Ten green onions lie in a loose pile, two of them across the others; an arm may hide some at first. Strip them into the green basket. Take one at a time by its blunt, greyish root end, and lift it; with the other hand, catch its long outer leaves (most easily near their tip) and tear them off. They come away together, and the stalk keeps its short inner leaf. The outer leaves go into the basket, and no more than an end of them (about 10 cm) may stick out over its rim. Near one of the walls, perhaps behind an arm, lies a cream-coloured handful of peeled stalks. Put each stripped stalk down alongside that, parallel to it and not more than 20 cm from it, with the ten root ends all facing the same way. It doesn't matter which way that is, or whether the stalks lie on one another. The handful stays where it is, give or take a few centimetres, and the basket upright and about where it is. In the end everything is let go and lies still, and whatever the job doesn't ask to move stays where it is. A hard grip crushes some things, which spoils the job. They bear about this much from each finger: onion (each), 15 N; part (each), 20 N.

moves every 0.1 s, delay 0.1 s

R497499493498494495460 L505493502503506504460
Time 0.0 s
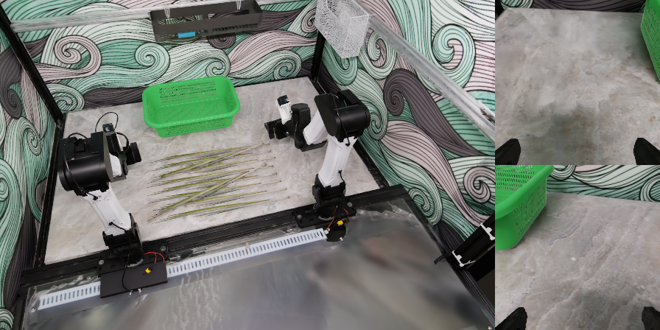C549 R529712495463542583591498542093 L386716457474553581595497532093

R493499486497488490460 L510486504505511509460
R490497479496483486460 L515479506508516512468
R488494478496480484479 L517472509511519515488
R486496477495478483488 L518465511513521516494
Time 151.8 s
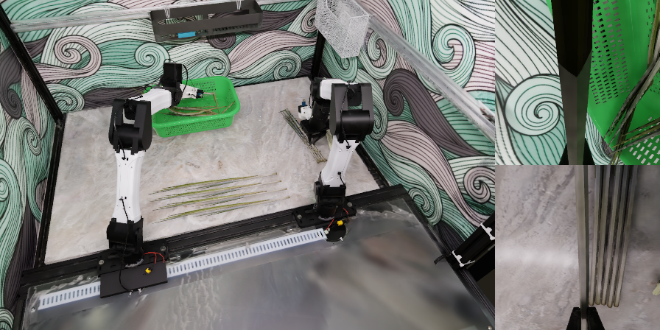C549 R560718469496600502594504534006 L425695525473545585482584450003

R507520498499501496500 L485527497495497504500
R507518497499501496500 L486526497495497504500
R506514498499501497500 L487525497495498503500
R506511498499501497500 L488522498496498503500
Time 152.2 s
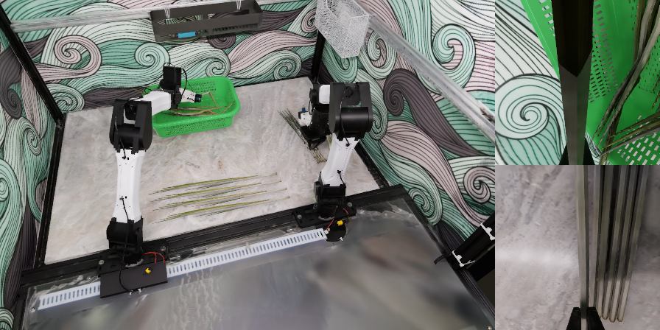C549 R561725468497600501594503534006 L422700525469547583481582446003

R506510499499501497500 L489520497496498503500
R505510497499501497500 L489519497496498503500
R505510496498501497500 L490520497496498503500
R506509496498501497500 L490520497496498503500
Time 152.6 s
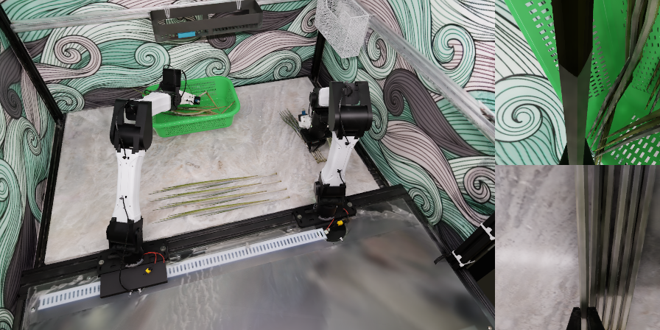C549 R561728467497600501594503533006 L421703525468548582480581445003

R505507497498501497500 L490518497497499503500
R505504498499501497500 L491515497497499502500
R505502498499500497500 L492513498
R504501498499500497500 L493511498
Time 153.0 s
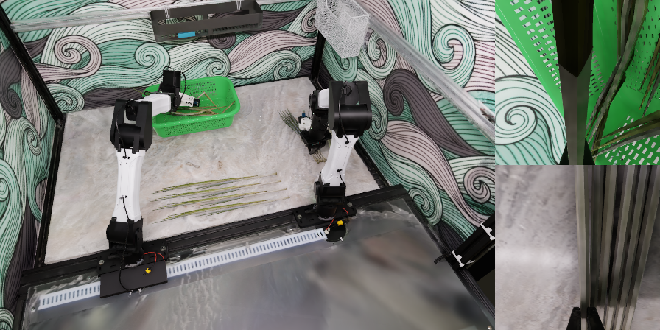C549 R562729467497600500594503533006 L420704525467549581480580443003

R504501497499500497500 L494511498
R504501497498500497500 L494511498
R503501497 L495510498
R502500498 L496508499
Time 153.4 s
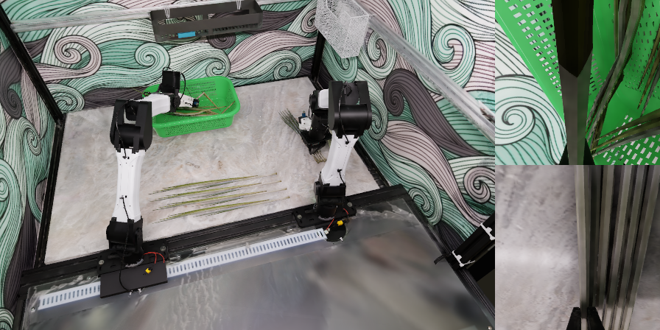C549 R562730467499600500594501533006 L419706524466550580479579442003

R502500498 L498504500
R502500498
R501500498 L501498500
R501500498 L501498500
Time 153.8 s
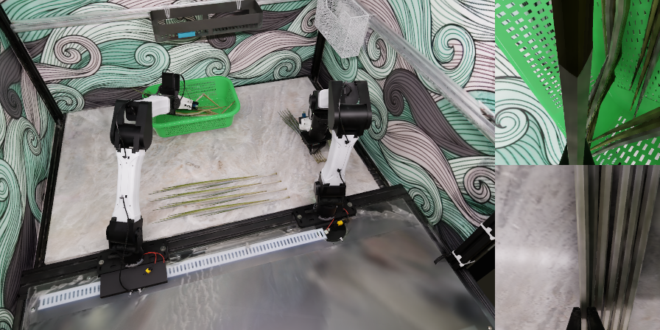C549 R562730467499600500594501533006 L418708524466550579479578442003

R501499498
R501499498 L501498500
L501498500
L500498500
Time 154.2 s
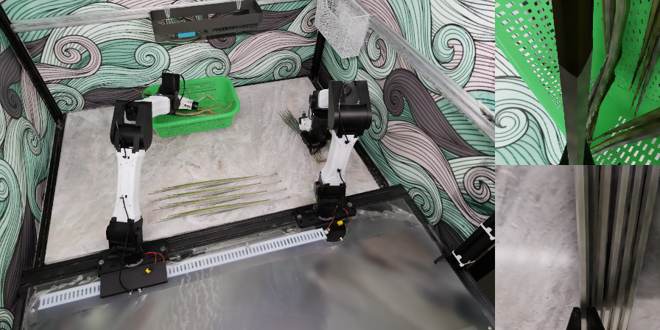C549 R563730467499600499594501533006 L418708524466550580479578442003

L501498500
L501498500
R499499503 L500498500
R499499503 L501498500
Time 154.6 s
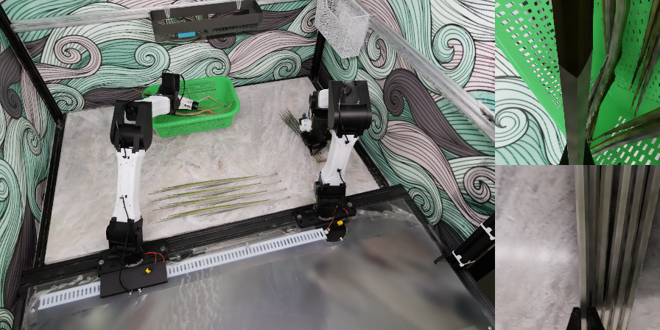C549 R563730466500600498594501533006 L418708524466550580479578442003

R499499503 L501498500
R499499503 L500498500
R499499503
R499499503
R499499503
R499499503
R499499503502500500513 L500498500501500500528
R500499503502500500513 L501498500500500500528
R500499503502500500507 L500498500500500500515
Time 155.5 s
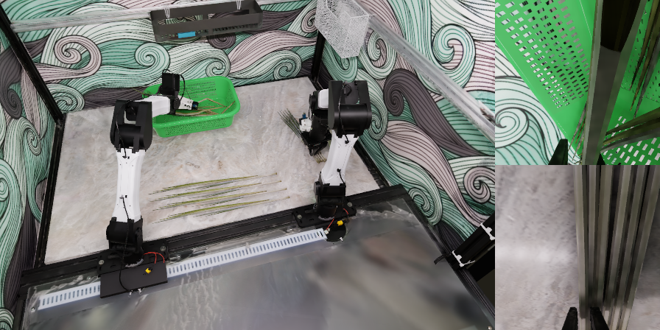C549 R563730466500600498594501533015 L418708524466550580479578442022

L500498500
hold
hold
R500488499500493500500 L504487492503501493500
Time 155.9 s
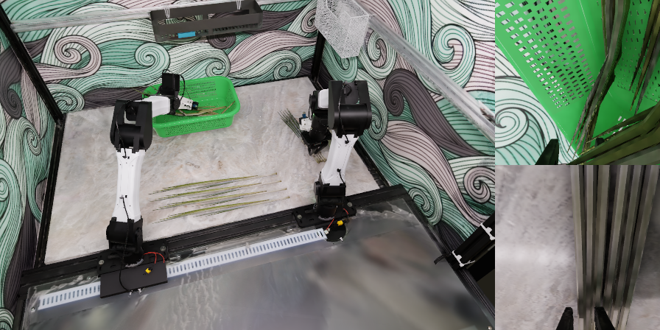C549 R563730467500600499594500533018 L418708524466550580479578442029

R500475499500485500500 L508476483505502485500
R497465497500479500500 L511463477507502478500
R493462494499475499500 L512447478510503474500
R484472484497473499514 L511442480512502472500
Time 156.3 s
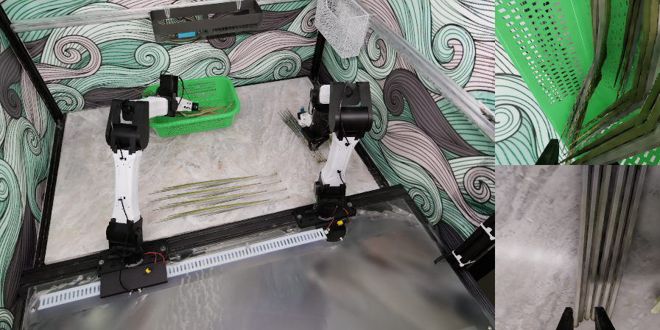C549 R562721469500600503589498546018 L421703518474553581490582444029

R475482477495472499514 L509449478510503472500
R470492472494472499508 L505463473508503471513
R469497473495473499500 L502471469506504471513
R470500474496474498500 L496479465506504471507
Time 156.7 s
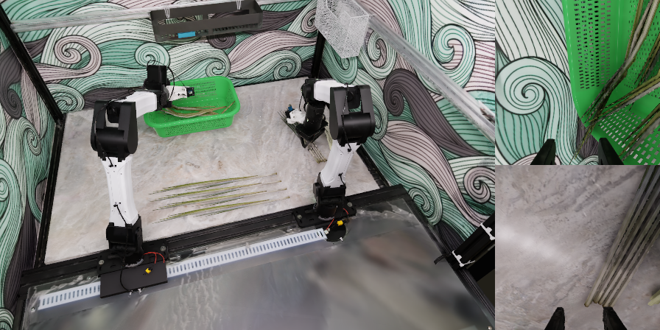C549 R552716465500600502572498570032 L421689509488551585512586451041

R470503473496474498500 L493480465509505471500
R471505473496475498500 L491484464510505471500
R472505473496475498500 L492485465511505471500
R473505474496476498500 L492485466512506471500
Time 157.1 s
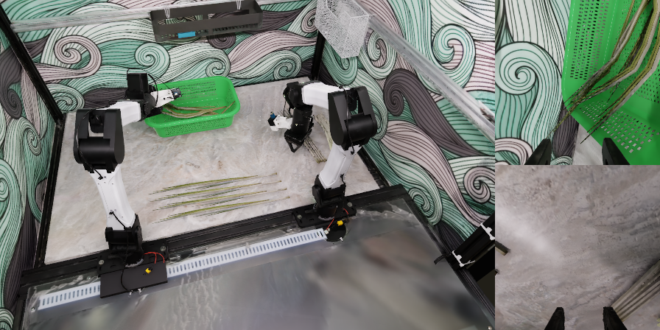C549 R542716460501600502553498585032 L415688497499549587531583453041

R473504474496476497500 L493484467513506471500
R473504475497476497500 L493483467514507472500
R474505475497475497500 L493482467514507472500
R475505476497476497500 L494482466514507472500
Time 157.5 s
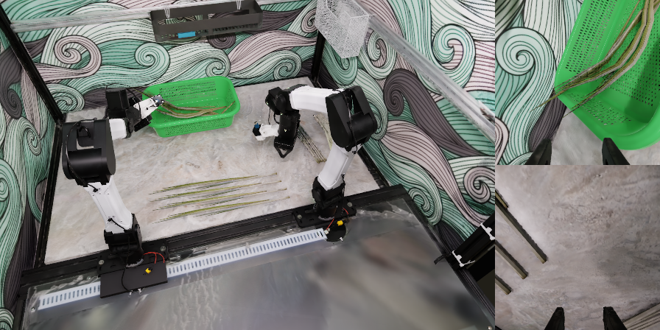C549 R530716454501600502529498596032 L408689485511542590553574459041

R476506478497476497500 L494481466514508473500
R484506484497483497500 L500481477512507480500
R486507487497485497500 L501481480511508483500
R486506490498487497500 L502482482510507484500
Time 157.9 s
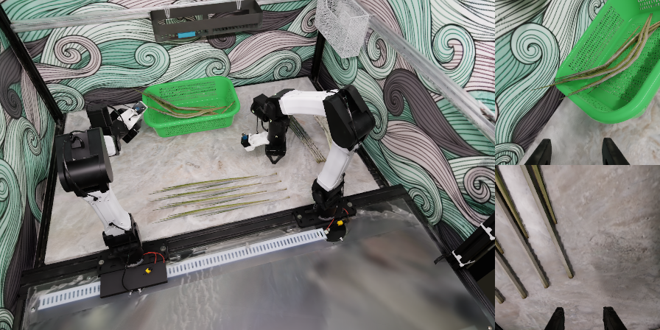C549 R522717447502600501506499600032 L403688474521529593570562465041

R484506490498486498500 L500486479509507485500
R486505492499488498500 L499488482508505488500
R491508495499489499500 L503488489507505492500
R494510497499490499500 L506488494505505496500
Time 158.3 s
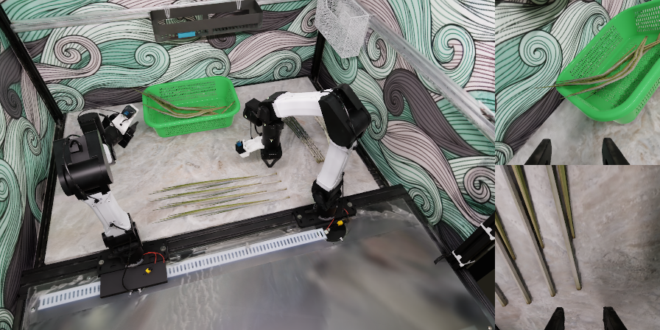C549 R518718445503600501494500600032 L401688469526522594577554466041

R496512498499491499500 L506488497504504498500
R498514496498491498500 L504491497503503499500
R499516494498491497500 L503493498503502499500
R501517493497491497500 L502494498502502499500
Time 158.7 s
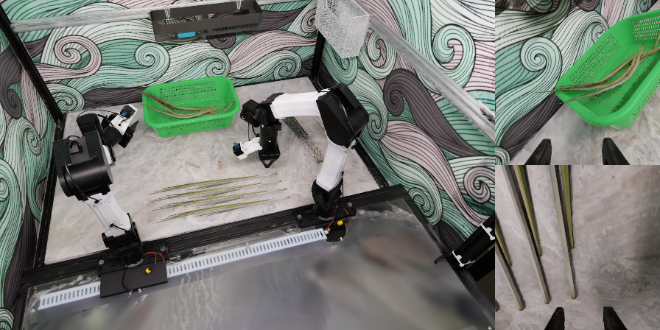C549 R515719445501600502487498599032 L402686469528519594578553466041

R502516493497491497500 L502495498
R503513494497493497500 L501498498
R503510494497495497500
R503509493497497497500
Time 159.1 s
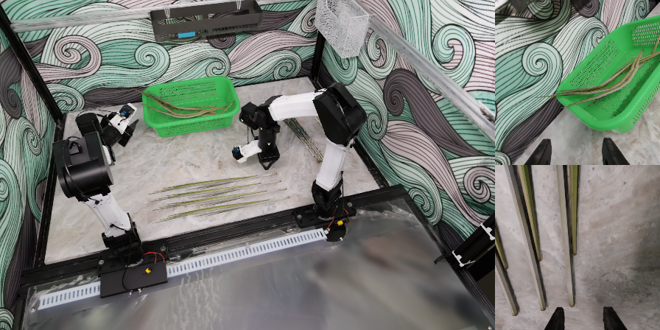C549 R514722445502600502480498598032 L403684468530517594577553466041

R504508493497498497500
R504508493497498497500
R505508493497498497500
R504507494498498497500
R503505496
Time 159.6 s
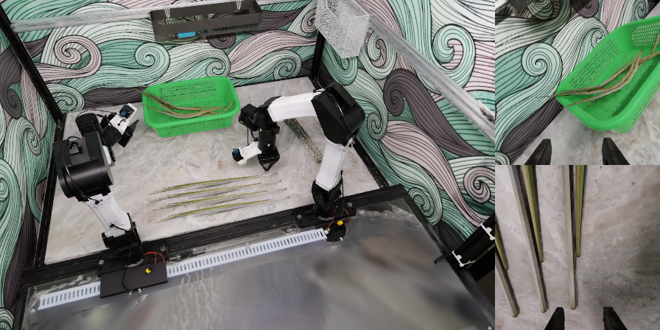C549 R515723444503600501479500598032 L403684468530517594577553465041

R501502498
hold
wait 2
R500506500
R500511499
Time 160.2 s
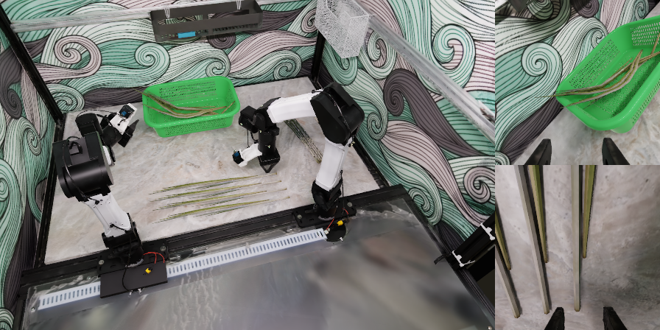C549 R515724443504600500478501598032 L403684468530517594578553465041

R500514499
R499510501
R497507503
R497507503
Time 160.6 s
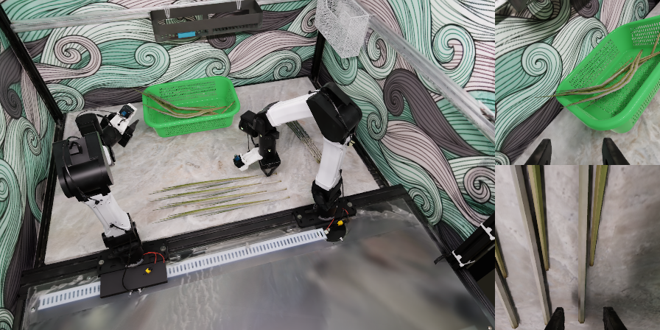C549 R516728442505600499478502597032 L403684468530517594578553465041

R498508502
R499509501
R498509501
R498507501
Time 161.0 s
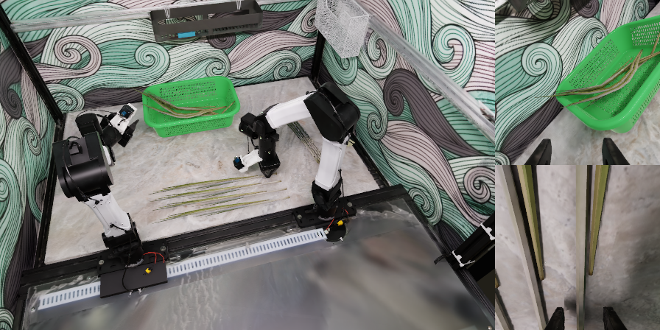C549 R516731442505600500478502597032 L403684468530517594578553465041

R498504501
R498501502
R498500502
hold
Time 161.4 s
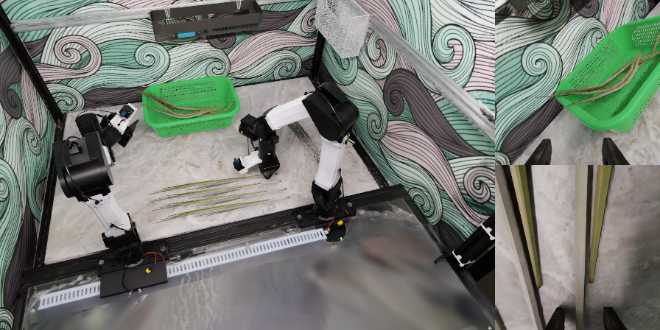C549 R516732443505600500477501597032 L403684468530517594578553465041

hold
hold
hold
R500499500500500500475
R500499500500500501475
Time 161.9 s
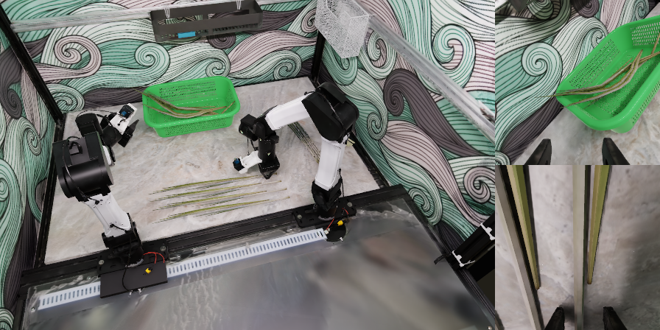C549 R515732443505600500477501597019 L403684468530517594578553466041

R500499500500500500488
hold
hold
hold
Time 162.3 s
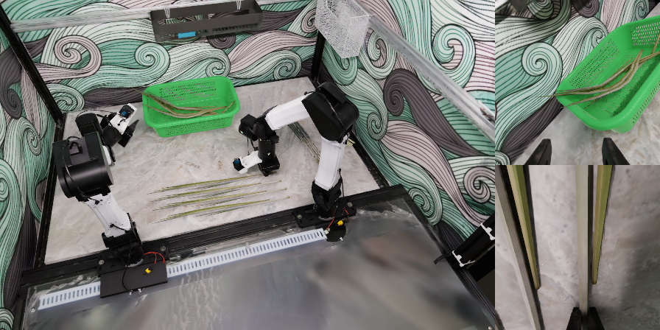C549 R515732443505600500477501597006 L403684468530517594578553466041

R499484500500504503500
R499469500500508506500
R499455501500512509500
R496447502501514511500
R497447500500515511500
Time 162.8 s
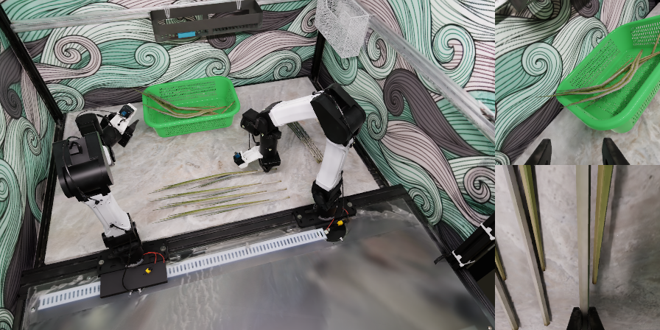C549 R515722444498600503485497599006 L403684468530517594578553466041

R499450496498515510500
R499451497497515510500
R497450500497515510500
R495450502497515511500
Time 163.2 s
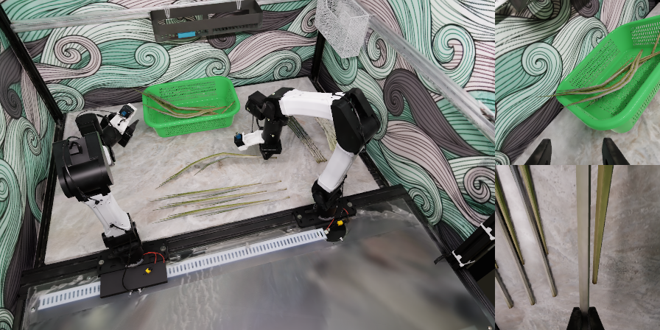C549 R514707445489599505499495600006 L403684468530517594578553466041

R494450503498515511500 L513498502
R493451504498515511500 L527497504
R493450505498515511500 L537495505
R492450507498515512500 L541490505
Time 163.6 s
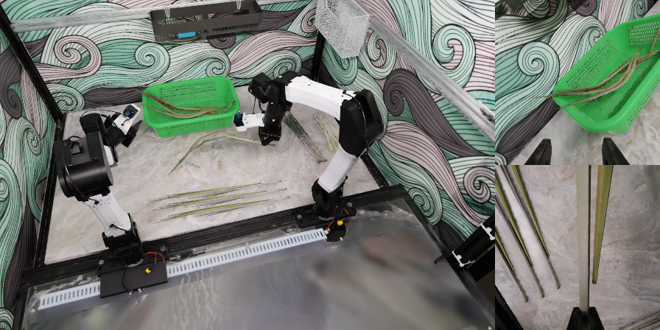C549 R512693448481598507514496599006 L409686469531520593577552463041

R491451508498515512500 L537485505503498500500
R490453509498515511500 L535484506503497500500
R489455510498515511500 L535485506503496500500
R489458511498515511500 L533485506503496499500
